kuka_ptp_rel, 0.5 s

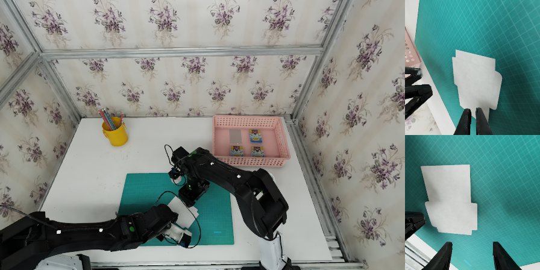R joints 41 112 86 -64 -8 -8, 250 -42 67, -10 9 -99, 76 -63 -13, 46. L joints -63 83 32 1 -16 71, 196 26 45, 53 -42 -74, -58 45 -68, 4. Camera -115 -77 881, 64 0 -76, -1 -100 0

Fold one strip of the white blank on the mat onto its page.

R: PTP_REL {A1 0.53, A2 2.04, A3 -0.52, A4 2.14, A5 -0.06, A6 0.31}
R: GRIP(33.1)
L: GRIP(3.4)
